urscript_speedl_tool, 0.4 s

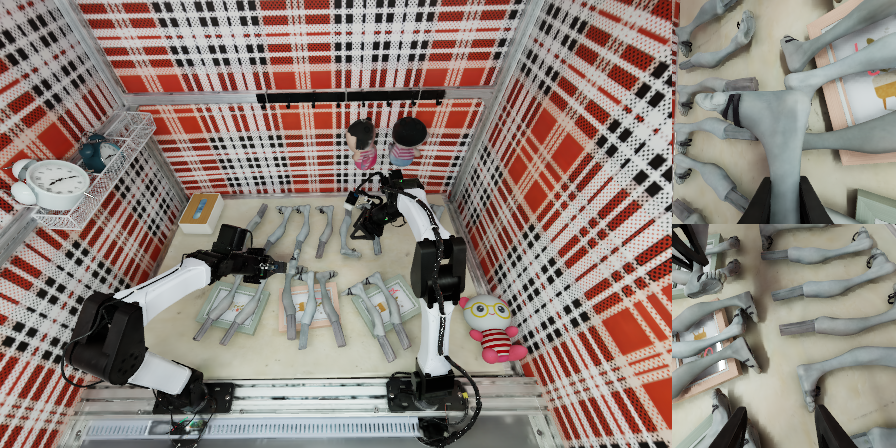R 51 702 555, -69 72 5, 25 18 95, 50. L -203 763 460, 55 76 36, -9 48 -87, 17. Camera 876, -1 77 64, 100 2 0

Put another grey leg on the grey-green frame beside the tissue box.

speedl(in_tool([-0.096, 0.251, -0.087, -0.83, -0.08, 0.98]), a=5) # right
rq_move(124) # right
speedl(in_tool([-0.093, -0.015, -0.056, 0.47, -0.43, -1.48]), a=5) # left
rq_move(255) # left
